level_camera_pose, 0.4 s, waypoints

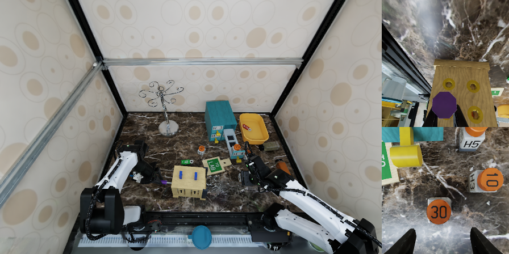R 299 783 330, 0 88 47, 100 -2 3, 64. L -147 763 299, 51 85 -14, 9 10 99, 17. Camera 883, 0 76 65, 100 -1 0
R575696333500588547600498503064 L463691325551585486509510599017

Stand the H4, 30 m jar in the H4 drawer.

R573706338499588548600499502064 L463691325551585486509510599000
